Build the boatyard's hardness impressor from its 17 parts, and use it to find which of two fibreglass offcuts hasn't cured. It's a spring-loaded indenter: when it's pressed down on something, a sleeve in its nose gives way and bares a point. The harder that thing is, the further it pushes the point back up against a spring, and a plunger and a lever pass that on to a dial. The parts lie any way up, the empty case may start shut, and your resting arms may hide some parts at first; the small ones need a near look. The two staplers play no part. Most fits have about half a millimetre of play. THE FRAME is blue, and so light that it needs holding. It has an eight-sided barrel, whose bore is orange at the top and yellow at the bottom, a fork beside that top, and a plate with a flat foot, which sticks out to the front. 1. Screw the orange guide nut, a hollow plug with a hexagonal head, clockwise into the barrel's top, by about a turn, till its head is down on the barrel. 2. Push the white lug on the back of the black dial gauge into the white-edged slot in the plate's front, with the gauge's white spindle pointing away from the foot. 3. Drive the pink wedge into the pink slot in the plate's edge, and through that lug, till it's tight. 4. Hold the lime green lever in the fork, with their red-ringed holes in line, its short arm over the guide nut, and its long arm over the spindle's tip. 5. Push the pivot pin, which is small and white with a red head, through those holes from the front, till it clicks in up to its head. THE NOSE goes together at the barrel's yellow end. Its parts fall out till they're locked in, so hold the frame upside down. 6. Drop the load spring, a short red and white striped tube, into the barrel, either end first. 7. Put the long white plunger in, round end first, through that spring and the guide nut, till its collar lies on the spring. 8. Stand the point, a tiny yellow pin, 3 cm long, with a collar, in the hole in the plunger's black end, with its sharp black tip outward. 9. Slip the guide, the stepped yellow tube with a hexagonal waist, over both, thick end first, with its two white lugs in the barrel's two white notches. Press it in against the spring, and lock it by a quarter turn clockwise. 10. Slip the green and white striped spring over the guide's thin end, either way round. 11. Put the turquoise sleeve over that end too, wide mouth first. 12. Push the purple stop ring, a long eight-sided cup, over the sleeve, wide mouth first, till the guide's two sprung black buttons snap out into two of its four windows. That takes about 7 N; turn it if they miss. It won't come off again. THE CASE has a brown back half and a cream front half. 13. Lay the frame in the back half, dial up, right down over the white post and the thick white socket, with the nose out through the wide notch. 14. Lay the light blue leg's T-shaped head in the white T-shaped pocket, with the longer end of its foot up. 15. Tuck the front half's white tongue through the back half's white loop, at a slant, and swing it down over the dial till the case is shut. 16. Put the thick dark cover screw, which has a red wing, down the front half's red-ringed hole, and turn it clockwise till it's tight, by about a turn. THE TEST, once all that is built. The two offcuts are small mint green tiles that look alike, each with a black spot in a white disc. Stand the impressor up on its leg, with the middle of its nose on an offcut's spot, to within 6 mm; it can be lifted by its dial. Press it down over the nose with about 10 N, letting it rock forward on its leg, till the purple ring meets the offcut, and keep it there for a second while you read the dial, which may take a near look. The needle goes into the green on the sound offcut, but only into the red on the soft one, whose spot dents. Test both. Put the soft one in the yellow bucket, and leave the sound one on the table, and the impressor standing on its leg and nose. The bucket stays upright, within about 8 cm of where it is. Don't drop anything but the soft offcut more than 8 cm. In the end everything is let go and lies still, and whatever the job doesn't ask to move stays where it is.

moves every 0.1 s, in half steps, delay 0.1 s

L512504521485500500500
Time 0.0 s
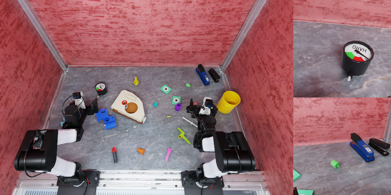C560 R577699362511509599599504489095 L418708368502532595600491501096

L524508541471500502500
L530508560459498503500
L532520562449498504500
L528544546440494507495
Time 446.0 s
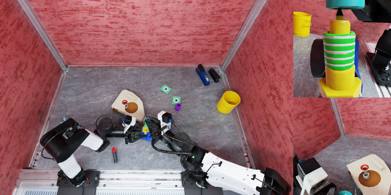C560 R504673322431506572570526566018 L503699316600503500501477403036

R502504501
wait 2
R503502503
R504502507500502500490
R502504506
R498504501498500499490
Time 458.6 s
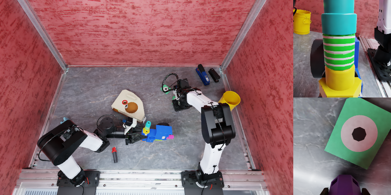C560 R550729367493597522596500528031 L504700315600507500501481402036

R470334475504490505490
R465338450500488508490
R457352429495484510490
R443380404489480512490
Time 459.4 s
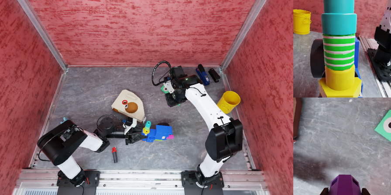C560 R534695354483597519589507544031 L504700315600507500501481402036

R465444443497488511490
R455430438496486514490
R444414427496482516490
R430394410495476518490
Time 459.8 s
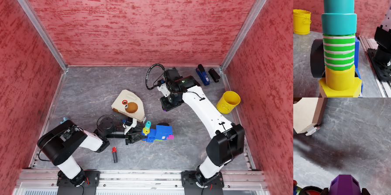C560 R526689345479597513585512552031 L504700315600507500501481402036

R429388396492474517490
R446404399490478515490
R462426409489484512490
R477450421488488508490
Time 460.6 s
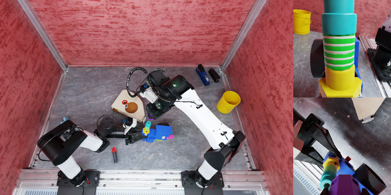C560 R509672326469595502572522566031 L504700315600507500501481402036

R491474469498494509490
R495480476498496509490
R496486480500498508490
R499492482500498508490
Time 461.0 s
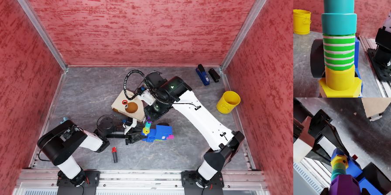C560 R507672323469595500570523567031 L504700315600507500501481402036

R499496482500498508490
R498490484502500508490
R499482488505500509490
R499478488505498509490
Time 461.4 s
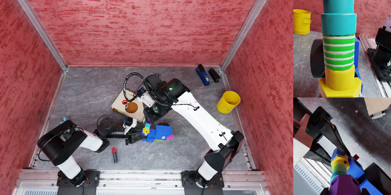C560 R507675322469595498570524567031 L504700315600507500501481402036

R503480489504498507490
R503480489502500508490
R503480489502500508490
R503482489502498508490
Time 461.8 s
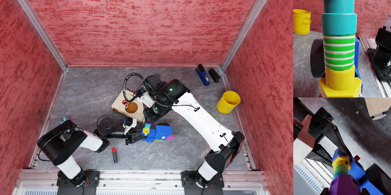C560 R506674322468595499570524567031 L504700315600507500501481402036

R502486493
R499496496
hold
hold
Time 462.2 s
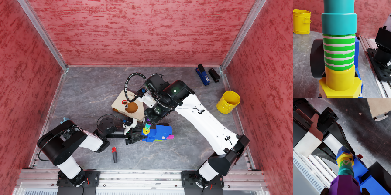C560 R507672320465594500569526568031 L504700315600507500501481402036

R501504502
R501504502
R501502502
R501502504
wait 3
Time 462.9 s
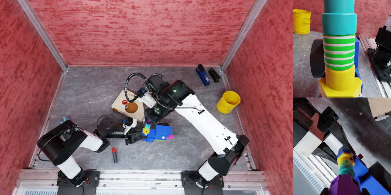C560 R507672320465594500568526568031 L504700315600507500501481402036

R497504503
R497506505
R495510505
R495514504
R496520501
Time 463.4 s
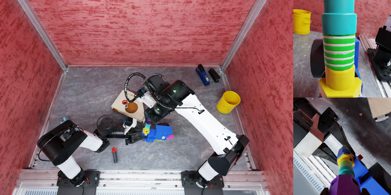C560 R506672320465594500568526568031 L504700315600507500501481402036

R496522501
R496520501
R496514499
R496506499
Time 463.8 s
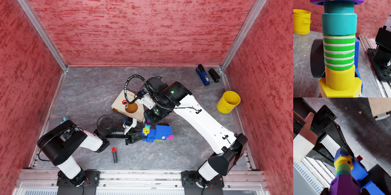C560 R506676320466594498569526568031 L504700315600507500501481402036

R496498499
R498494499
R499494498
R499494496
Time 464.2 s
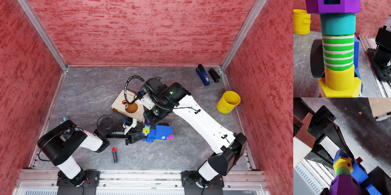C560 R506677321466594498568526568031 L504700315600507500501481402036

R499494496
R499494498
R501494498
R504496499
R502498499
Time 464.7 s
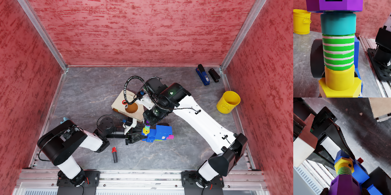C560 R506677320465594499568526568031 L504700315600507500501481402036

hold
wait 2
R500504500
R499506498498500499490
R499508498
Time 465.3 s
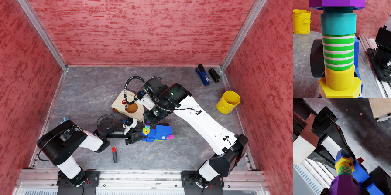C560 R506676320465594499568526568031 L504700315600507500501481402036

R499508498
R498510499498500499490
R498510499498498499490
R498510499
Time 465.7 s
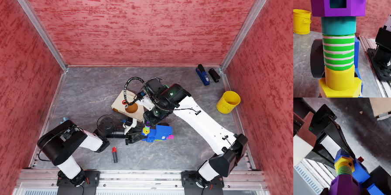C560 R506677320466594499569526568031 L504700315600507500501481402036

R498512499495498497490
R498510499
R498508499
R496508499
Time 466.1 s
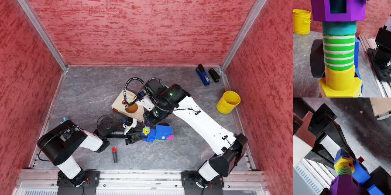C560 R506678320466594498569526568031 L504700315600507500501481402036

R498508499
R498508499
R498506499
R498504499
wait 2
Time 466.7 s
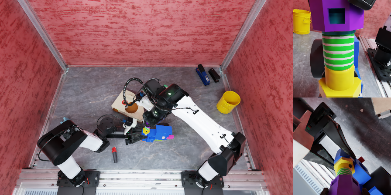C560 R505679320467594497569527568031 L504700315600507500501481402036

R500496500
R500496500
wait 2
R498502501
R498508499
R498514499
R497518497
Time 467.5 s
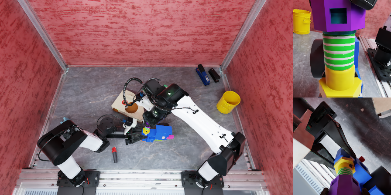C560 R505679319467594496569527568031 L504700315600507500501481402036

R495524497502502501490
R495524495
R495522497505502503490
R496514499507504504490
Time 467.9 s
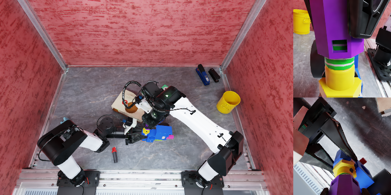C560 R505684318468595494568527568031 L504700315600507500501481402036

R498506501508504506490
R498502501508504506490
R501502502508504506490
R498504501507504504490
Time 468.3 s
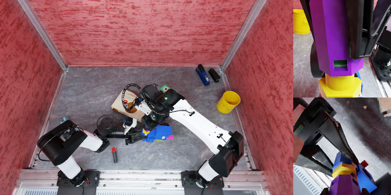C560 R504686318467594495568527568031 L504700315600507500501481402036

R500504500507504504490
R500506500507504502490
R500508500507504502490
R500506500505504503490
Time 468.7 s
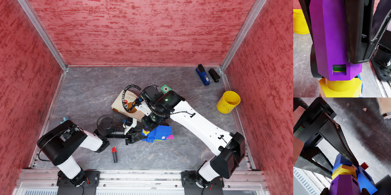C560 R504687318466594497568527569031 L504700315600507500501480402036

R502502499505504503490
R502498501505504503490
R502498501505504503490
R502496501505504503490
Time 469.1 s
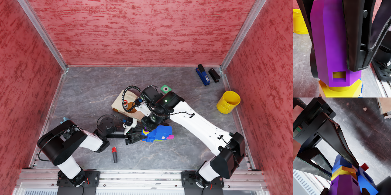C560 R504688318467594497568526568031 L504700315600507500501480402036

R502496501505504503490
hold
hold
hold
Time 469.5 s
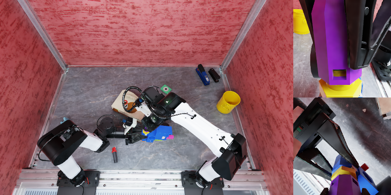C560 R504687318465594499568526568031 L504700315600507500501480402036

hold
hold
hold
R503508495498500499490 L502488501506500498490
R504516493496500495490 L504476505509498493490
